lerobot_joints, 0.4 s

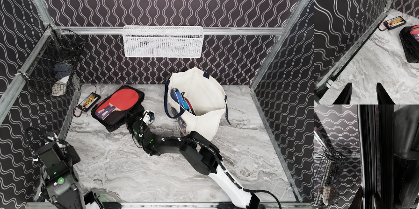R joints 56 143 96 41 25 92, 431 211 113, 85 51 -10, -8 -6 -100, 14. L joints 35 32 37 -44 1 1, 185 429 195, 66 43 -62, 55 -83 0, 39. Camera -119 61 888, 62 -1 -78, 0 -100 1
{"right_j1.pos": 56.1, "right_j2.pos": 143.1, "right_j3.pos": 96.1, "right_j4.pos": 41.3, "right_j5.pos": 25.3, "right_j6.pos": 91.9, "right_grip.pos": 15, "left_j1.pos": 34.7, "left_j2.pos": 31.6, "left_j3.pos": 37.2, "left_j4.pos": -43.7, "left_j5.pos": 1.4, "left_j6.pos": 0.8, "left_grip.pos": 42}

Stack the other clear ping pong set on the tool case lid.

{"right_j1.pos": 55.9, "right_j2.pos": 143.4, "right_j3.pos": 96.0, "right_j4.pos": 41.1, "right_j5.pos": 25.1, "right_j6.pos": 92.1, "right_grip.pos": 28, "left_j1.pos": 34.7, "left_j2.pos": 31.6, "left_j3.pos": 37.2, "left_j4.pos": -43.7, "left_j5.pos": 1.4, "left_j6.pos": 0.8, "left_grip.pos": 43}
